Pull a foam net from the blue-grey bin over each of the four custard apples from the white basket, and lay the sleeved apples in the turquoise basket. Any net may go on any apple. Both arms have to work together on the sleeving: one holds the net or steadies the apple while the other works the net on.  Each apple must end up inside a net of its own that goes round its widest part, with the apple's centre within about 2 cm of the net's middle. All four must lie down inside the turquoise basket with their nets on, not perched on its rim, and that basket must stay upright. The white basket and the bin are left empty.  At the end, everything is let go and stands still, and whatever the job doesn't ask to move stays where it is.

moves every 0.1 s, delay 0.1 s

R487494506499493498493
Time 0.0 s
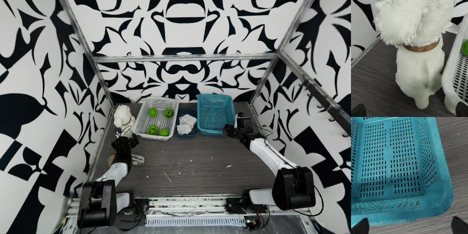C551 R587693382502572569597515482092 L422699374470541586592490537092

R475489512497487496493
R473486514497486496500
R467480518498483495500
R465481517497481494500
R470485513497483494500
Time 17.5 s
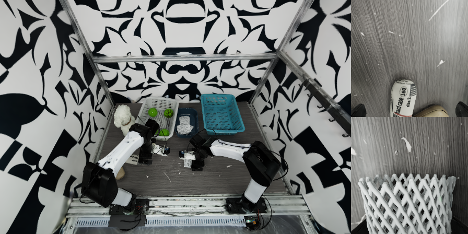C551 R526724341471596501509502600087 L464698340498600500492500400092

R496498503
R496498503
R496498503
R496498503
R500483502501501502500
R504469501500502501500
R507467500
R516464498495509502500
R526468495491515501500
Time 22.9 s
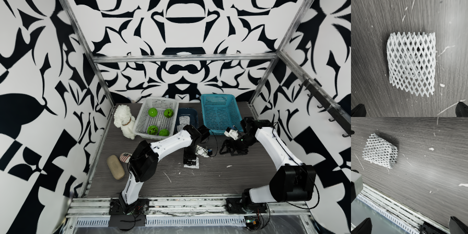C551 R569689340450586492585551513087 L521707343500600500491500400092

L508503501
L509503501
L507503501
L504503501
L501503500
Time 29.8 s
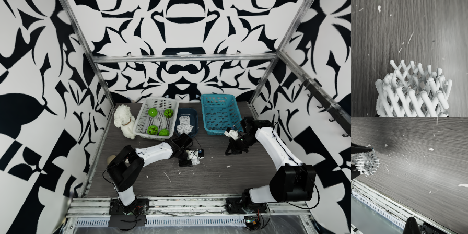C551 R569689340450586493585550513000 L525716339557582502503500400042

L527466511505497463500
L527463512506497462500
L526460513507497462500
L524459512507497462500
L523456512508497462500
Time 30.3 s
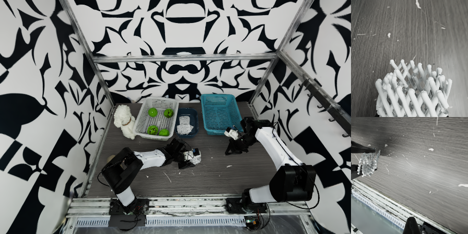C551 R569689340450586493585550513000 L529715339578562506510498400042

L523456512508497461500
L521460512508497462500
R486495502 L517472510507498468500
R472490505 L513478509507499473500
R472490505 L511476509508500478500
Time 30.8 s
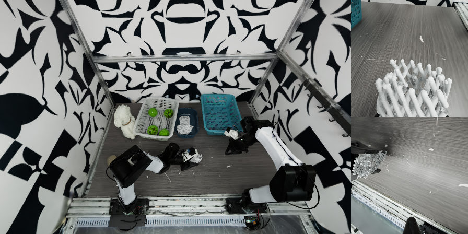C551 R566688341450587493586550513000 L534713340593536512515495401042

R469489507 L508480507508500483500
R471492507498503500500 L506484506507501487500
R469492507498502499500 L504490504506501490500
R479496505498502499500 L502492503505501492500
R484498505498503499500 L502493503505501493500
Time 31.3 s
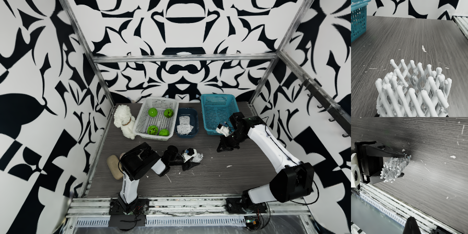C551 R555683343451587493586550514000 L535714342595526514515496401042

R486499505498503499500 L501493503505501494500
R483498505 L501495503504501494500
R484498505 L501495503504501495500
R487499504 L501494503504501495500
R489500503 L501493502504501494500
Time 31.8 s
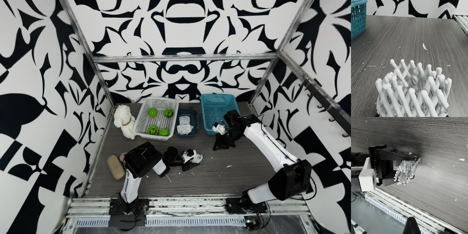C551 R550681343451587493586550512000 L535717342596526514515496401042

R489500503 L502493503504501494500
R488499504 L501494502504501495500
R489500504 L501493502504501495500
R492501503 L502490503504501495500
R495503502 L501490503504501495500
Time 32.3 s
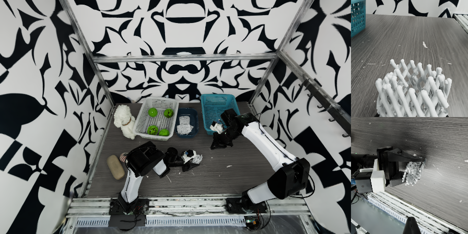C551 R547680344451587493586550511000 L535718342596526514515497401042

R496503502 L501490503504501495500
R496503502 L501490503504501495500
R496503502 L501490502504501495500
R496502502 L502490502503501496500
R498501502 L502492501503501496500
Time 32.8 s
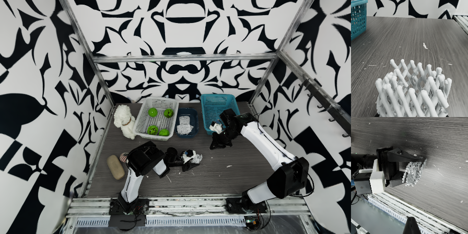C551 R547681344451587492586549511000 L536717342596523514514499401042

L501494501502501498500
L501497501
L501499501
hold
hold
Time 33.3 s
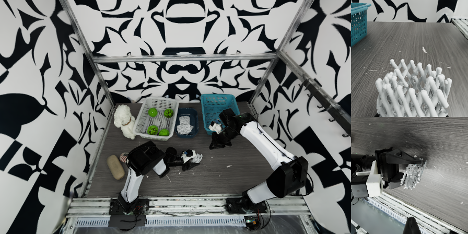C551 R546681345451587492586549512000 L536716342597521513514499401042

hold
hold
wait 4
R493506498 L500500500499500500516
R487512498 L500500500500500500516
R488511498 L500500500500500500509
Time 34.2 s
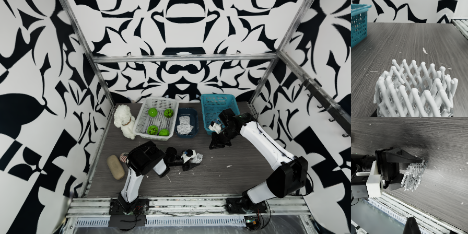C551 R544681345451587493586550513000 L536715342597521513514500401057

R489516497
R490517498
R489518496
R493514497
R494513498
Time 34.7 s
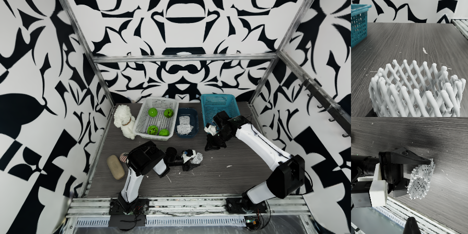C551 R540685344451587493586550513000 L536715342597521513514500401057

R495512498
R494514497
R495514497
R495514497
R496513497
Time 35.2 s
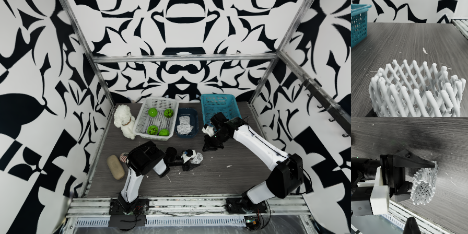C551 R537687344451587493586550513000 L536715342597521513514500401057

R497511497
R500510497
R501509497
R502509496
R502508496
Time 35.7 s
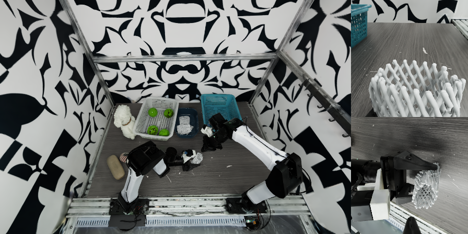C551 R536688344451587494586550512000 L536715342597521513514500401057

R502508496
R501507496
R500504498
hold
hold
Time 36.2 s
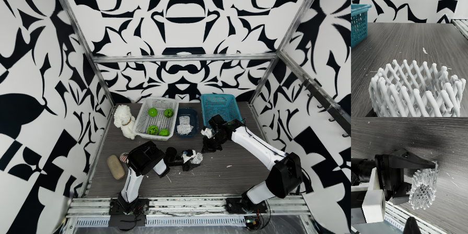C551 R537690343452587492586549512000 L536715342597521513514500401057

hold
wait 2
R499508500499501501500
R497514500499501502500
R497515500499501503500
R495511501499501504500
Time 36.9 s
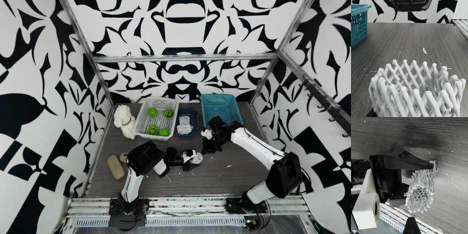C551 R537694342452587491587549510000 L536715342597521513514500401057

R493508503500501505500
R493507502500501505500
R493507502499501505500
R494503501499501504500
R494503502500500504500
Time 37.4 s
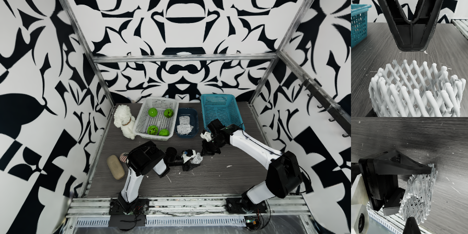C551 R536698343450586492586551509000 L536715342597521513514500401057

R494504501500500503500
R495506500499500503500
R495503499
R496501500
R496499500
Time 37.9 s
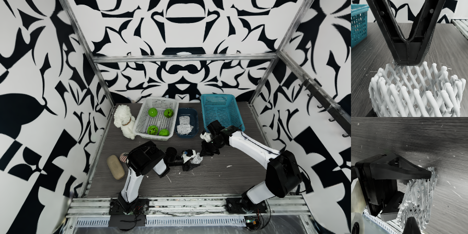C551 R536700343449586493586551508000 L536715342597521513514500401057

R496499499
R496499499
R497499498
R497499498
R498499499
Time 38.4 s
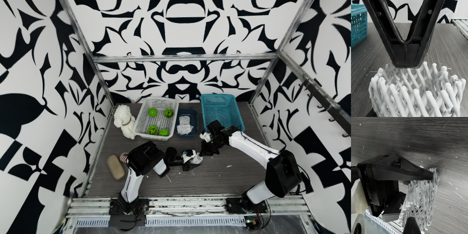C551 R535700343448585492585553508000 L536715342597521513514500401057

hold
hold
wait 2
R500501500
R500502500
R499504500
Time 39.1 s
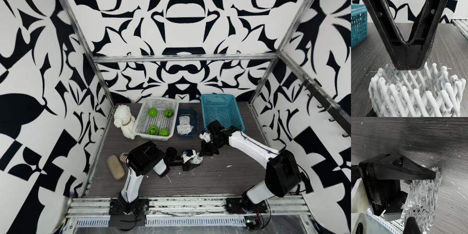C551 R534700343447585492584553508000 L536715342597521513514500401057

R499506500
R499509500
R498510500
R498511500
R498510501
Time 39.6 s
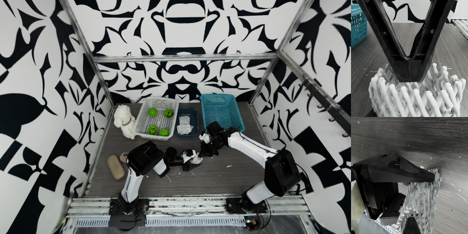C551 R534703342448585491584553508000 L536715342597521513514500401057

R498509502
R498508502
R498509501
R498508501
R499506501
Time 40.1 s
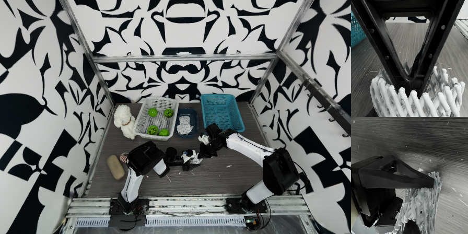C551 R533706342447585491584553508000 L536715342597521513514500401057

R499503502
R500501502
hold
hold
hold
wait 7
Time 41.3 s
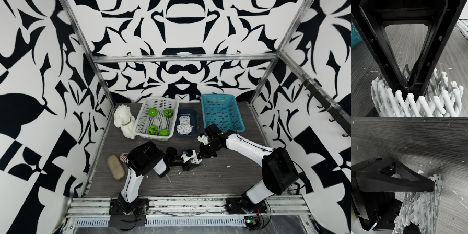C551 R533707343447584492584554508000 L536715342597521513514500401057

L500500500500500500534
L500500500500500500534
L500500500500500500518
hold
hold
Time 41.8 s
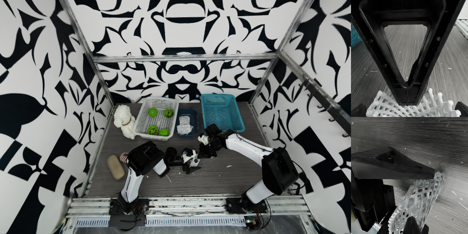C551 R533707343447585492584553508000 L536715342597521513514500401090

hold
L491499498
L482497497
R500504499 L468492495
R500507499 L461484493501500500500
R499506500 L471481494503501499500
R498506501 L480474493502501501500
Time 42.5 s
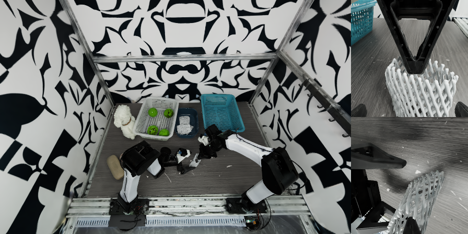C551 R533709342448585491585553508000 L525712342596521516517499401090

R497506502 L484470491501501505500
R498507502 L483467491499499507500
R498506502502500496500 L485466495498498509500
R499504502502500491500 L488476497495496513500
R500503502503500487500 L491479501493495515500
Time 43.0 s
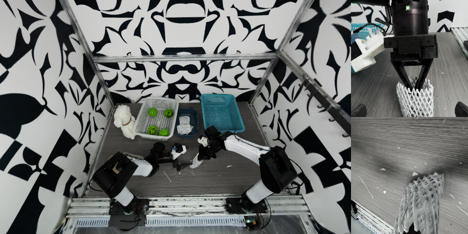C551 R533712342450586491586550509000 L521694341596522518517504402090

R501500505503501489500 L493487503494495513500
R502499506503501489500 L488495514494494514500
R502499506503502488500 L483503524493494516500
R500498505503501486500 L479498534495493516500
R500498505502501490500 L484497525497495512500
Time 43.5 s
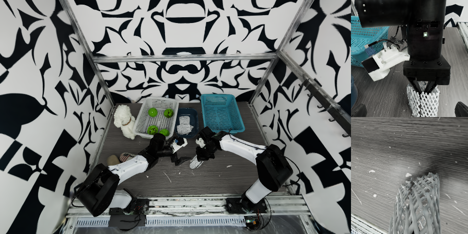C551 R532713341464593493592537511000 L517685349591535523524503403090

R502498505502502489500 L484506523497496512500
R503498505503502488500 L482515525496497512500
R501498504503502487500 L478513536497495512500
R501498504503501490500 L483507529498497509500
R503498504503502489500 L485504527499498509500
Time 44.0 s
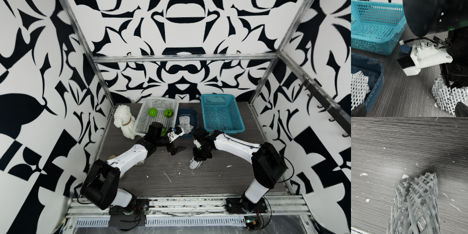C551 R531714341476597495596525512000 L510686362584546529530504405090

R503498505503502488500 L484504528499498509500
R501498505503502486500 L480504536499497510500
R502497505502502489500 L483504527499498508500
R502498504502502489500 L483505527499498509500
R503498503502502488500 L483506528498498510500
